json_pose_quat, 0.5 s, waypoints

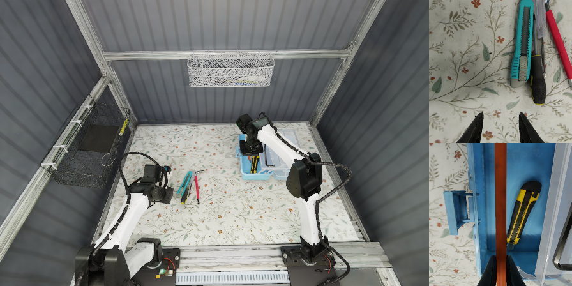R 420 -114 126, 19 -4 -98, -2 -100 3, 8. L 239 278 83, 37 -10 -92, -24 -97 1, 37. Camera -122 54 884, 63 0 -77, -2 -100 -2
{"right": {"position": [0.420, -0.114, 0.126], "rotation": [0.017, 0.995, -0.008, 0.093], "gripper": 0.008}, "left": {"position": [0.239, 0.278, 0.083], "rotation": [0.028, 0.974, -0.116, 0.194], "gripper": 0.037}}

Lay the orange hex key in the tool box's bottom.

{"right": {"position": [0.418, -0.125, 0.066], "rotation": [0.059, 0.993, -0.059, 0.088], "gripper": 0.000}, "left": {"rotation": [0.028, 0.973, -0.116, 0.195], "gripper": 0.036}}
